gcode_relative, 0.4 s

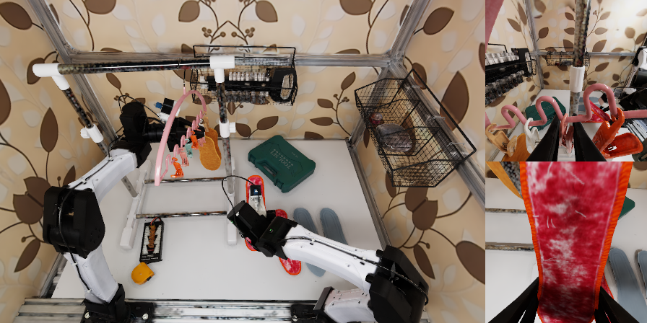R 261 -99 152, 71 5 -70, 9 -100 2, 65. L 427 71 359, 5 -100 0, -100 -5 1, 18. Camera -120 -65 887, 64 1 -77, 1 -100 0

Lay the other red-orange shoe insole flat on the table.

T1 G91 G1 X-4.6 Y-7.1 Z-34.5 A-1.5 B15.7 C1.5 S62.2
T2 G91 G1 X0.0 Y0.0 Z0.0 A0.0 B0.0 C0.0 S12.0
